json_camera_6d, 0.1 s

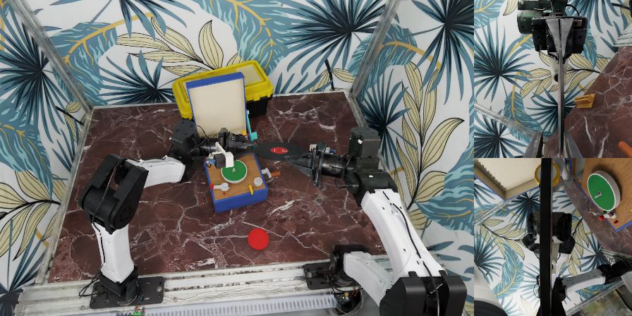R 135 3 732, -92 -15 36, 0 92 38, 3. L 41 -28 788, 99 2 -11, 2 93 38, 22. Camera 882, -1 -55 -84
{"right": {"position": [0.135, 0.003, 0.732], "rotation": [0.386, -0.353, 0.852, 0.001, 0.924, 0.382], "gripper": 0.003}, "left": {"position": [0.041, -0.028, 0.788], "rotation": [-0.113, 0.375, -0.920, 0.021, 0.927, 0.375], "gripper": 0.022}}

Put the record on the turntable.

{"right": {"position": [0.136, 0.003, 0.731], "rotation": [0.386, -0.354, 0.852, 0.001, 0.923, 0.384], "gripper": 0.000}, "left": {"position": [0.053, -0.025, 0.793], "rotation": [-0.111, 0.373, -0.921, 0.015, 0.927, 0.374], "gripper": 0.022}}
